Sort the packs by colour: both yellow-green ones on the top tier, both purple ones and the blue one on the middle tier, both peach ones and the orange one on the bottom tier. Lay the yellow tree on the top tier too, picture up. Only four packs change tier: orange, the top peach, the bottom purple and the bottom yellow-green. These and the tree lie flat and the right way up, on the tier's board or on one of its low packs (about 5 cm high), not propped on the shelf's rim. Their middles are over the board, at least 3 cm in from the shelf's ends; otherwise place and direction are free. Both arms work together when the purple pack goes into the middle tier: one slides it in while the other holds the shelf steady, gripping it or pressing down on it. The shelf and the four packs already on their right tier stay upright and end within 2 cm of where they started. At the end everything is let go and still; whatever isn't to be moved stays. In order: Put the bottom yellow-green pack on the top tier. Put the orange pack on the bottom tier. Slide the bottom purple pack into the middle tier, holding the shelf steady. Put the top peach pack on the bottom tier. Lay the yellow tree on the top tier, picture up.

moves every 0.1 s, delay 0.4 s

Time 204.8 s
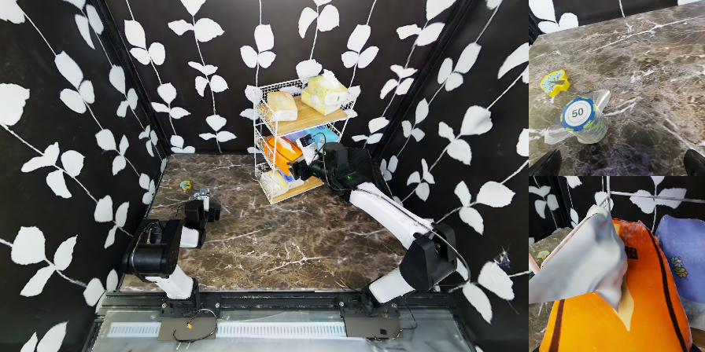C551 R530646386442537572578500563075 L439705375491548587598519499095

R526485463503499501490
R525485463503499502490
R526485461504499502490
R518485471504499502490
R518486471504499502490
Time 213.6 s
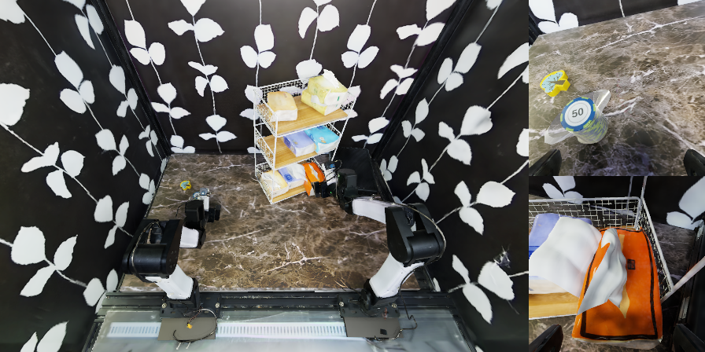C551 R568693397473553580595499532088 L439705375491548587598519499095

R504494491
R503494493
R502495494
R502495494
R502495494
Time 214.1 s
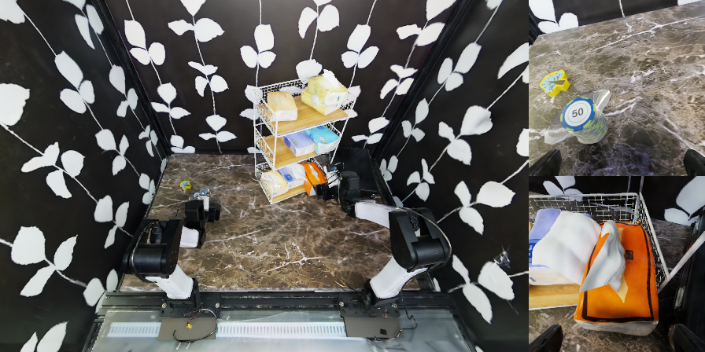C551 R569693394474553580595499532088 L439705375491548587598519499095

R502495495
R500497497
hold
R500502499
hold
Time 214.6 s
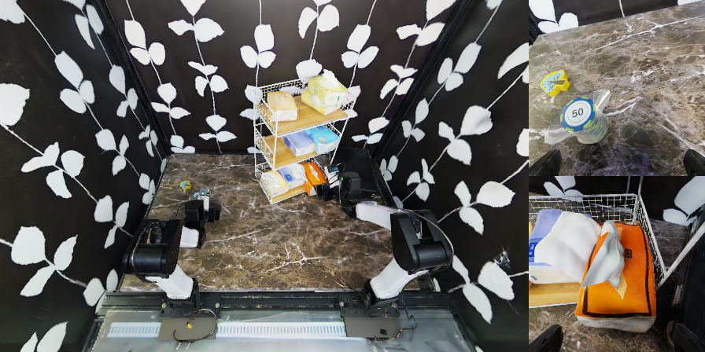C551 R570692393474553581595499531088 L439705375491548587598519499095

hold
hold
R500505500499500500460
R500509500498500500460
R500518501496501499460
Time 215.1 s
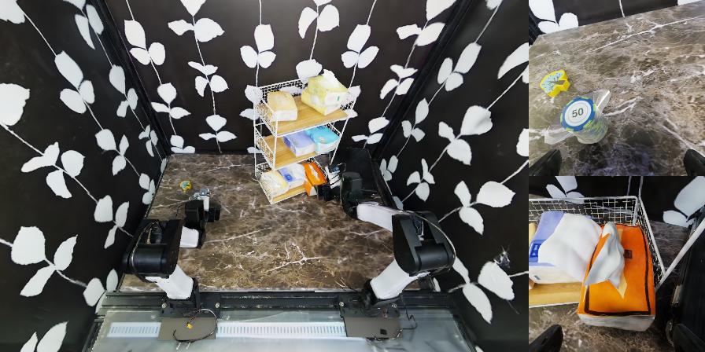C551 R570691392473552581595500532088 L439705375491548587598519499095

R500527501494501499474
R501537502492502498483
R500540502492502498500
R501532503494503498500
R501523504497503499500
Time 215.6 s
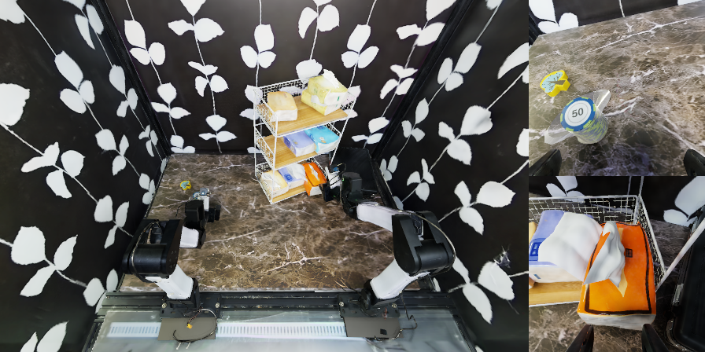C551 R570692392473553580595500532033 L439705375491548587598519499095

R500513511
R498508518
R496505531
R493500543
R492499549
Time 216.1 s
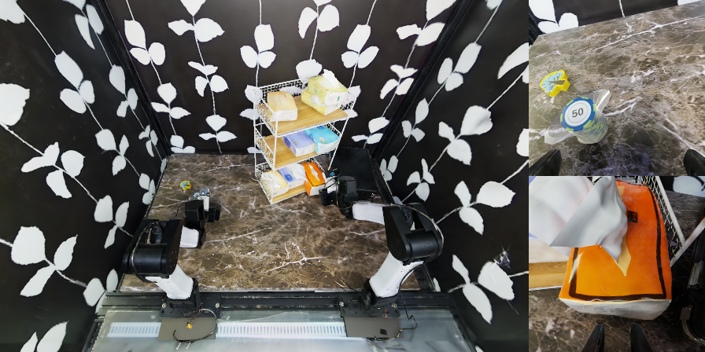C551 R570704391475561575595501531023 L439705375491548587598519499095

R492502547
R493505538
R494508529
R496509516497501499500
R497510509497501499500
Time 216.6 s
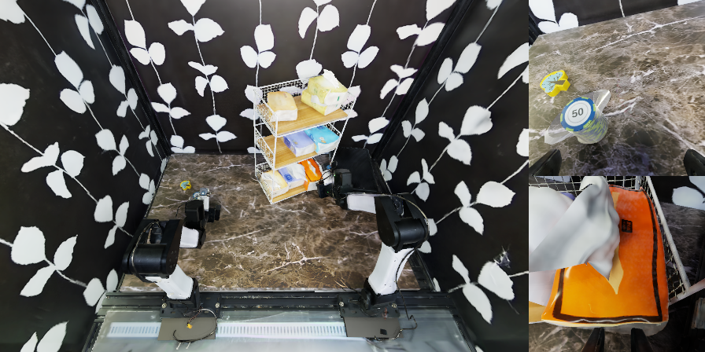C551 R569704404475559576595501531023 L439705375491548587598519499095

R498508498
R500506491
R502503477
R504497464
R505486467
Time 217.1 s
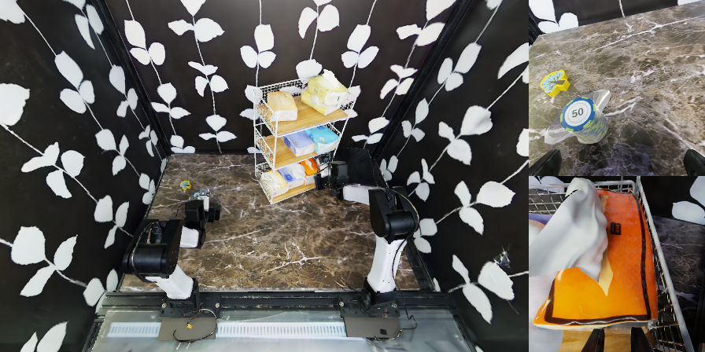C551 R567703413475560576595501531023 L439705375491548587598519499095

R503477470506501501500
R501478470507501501500
R500486479505501500500
R492487488508499502518
R484487495512498503518
